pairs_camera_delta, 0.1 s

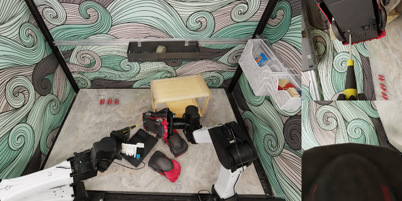R 20 113 788, -100 1 7, 4 93 37, 90. L -103 136 714, 39 -48 79, -15 81 56, 15. Camera 859, -4 -66 -75

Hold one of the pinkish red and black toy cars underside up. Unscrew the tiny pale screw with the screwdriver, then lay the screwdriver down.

R: position x=+0 y=+0 z=+0 grip=-19 | L: position x=-2 y=-1 z=+1 rotation rx=+0.0 ry=-0.2 rz=-0.2 grip=-15
